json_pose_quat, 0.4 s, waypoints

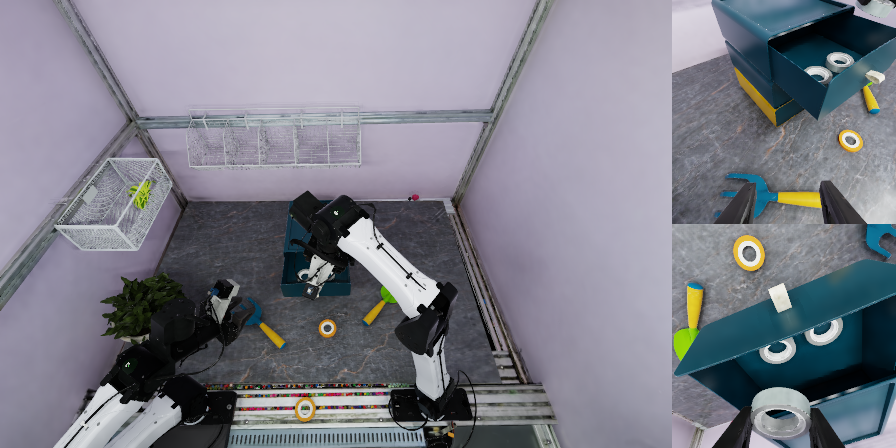R 282 -39 261, 22 9 -97, 36 92 17, 41. L 193 168 208, 69 -54 -48, -61 -79 1, 45. Camera -115 -65 899, 64 0 -77, -1 -100 -1
{"right": {"position": [0.282, -0.039, 0.261], "rotation": [0.101, 0.190, 0.974, 0.066], "gripper": 0.041}, "left": {"position": [0.193, 0.168, 0.208], "rotation": [0.167, 0.816, -0.274, 0.481], "gripper": 0.045}}

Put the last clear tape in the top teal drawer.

{"right": {"position": [0.298, -0.037, 0.226], "rotation": [0.063, 0.174, 0.982, 0.035], "gripper": 0.000}, "left": {"position": [0.193, 0.168, 0.207], "gripper": 0.046}}
